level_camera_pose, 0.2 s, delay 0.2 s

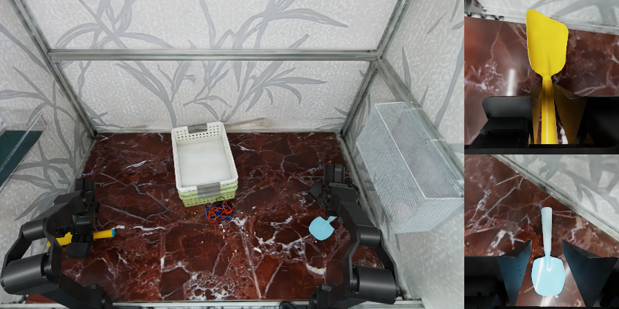R 358 820 439, 40 86 32, 62 0 -78, 50. L -493 865 357, -37 93 -4, -12 -1 99, 14. Camera 887, 0 77 64, 100 0 0
R589705360540586532562500422050 L377716339463593496488499599014

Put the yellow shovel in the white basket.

L377696339465594503489492599000
